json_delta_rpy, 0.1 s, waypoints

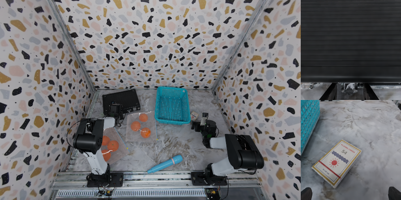R 361 -334 57, 87 -9 -49, -9 -100 2, 95. L 441 305 35, 67 18 -72, 27 -96 0, 32. Camera -105 64 882, 64 -3 -77, -1 -100 2

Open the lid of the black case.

{"left": {"position": {"x": -0.1, "y": -0.1, "z": -0.3}, "rotation": {"roll": 0.0, "pitch": 0.0, "yaw": 0.2}, "grip": 0.21}}
